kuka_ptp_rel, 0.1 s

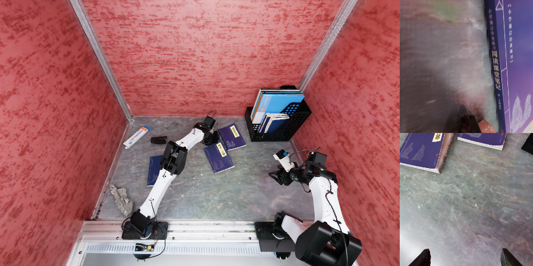R joints -27 60 44 -53 -36 -55, 234 -314 157, 54 39 -75, 57 -82 -1, 59. L joints -30 154 133 -38 21 -43, 511 -63 14, 24 -54 -81, 5 -82 56, 0. Camera -119 62 883, 63 -1 -78, 0 -100 1

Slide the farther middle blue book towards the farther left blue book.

R: GRIP(60.0)
L: PTP_REL {A1 0.25, A2 0.41, A3 1.95, A4 -2.10, A5 -0.33, A6 0.12}
